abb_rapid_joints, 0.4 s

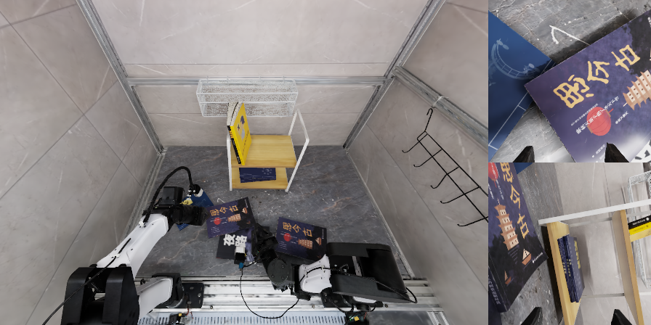R joints 82 107 24 73 58 -67, 190 19 122, 92 39 -9, 17 -19 97, 48. L joints 1 72 36 -30 24 8, 267 238 89, 37 -41 -83, -29 -90 32, 53. Camera -50 65 801, 65 0 -76, 0 -100 0
T_ROB_R: MoveAbsJ [81.8,106.9,23.7,72.7,58.5,-66.5], vmax, fine, tool0;
T_ROB_R: g_MoveTo 48.3;
T_ROB_L: MoveAbsJ [0.5,71.7,36.1,-30.5,23.9,7.9], vmax, fine, tool0;
T_ROB_L: g_MoveTo 53.1;

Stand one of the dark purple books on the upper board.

T_ROB_R: g_MoveTo 49.2;
T_ROB_L: MoveAbsJ [13.6,76.6,31.1,-38.0,42.3,9.5], vmax, fine, tool0;
T_ROB_L: g_MoveTo 53.5;
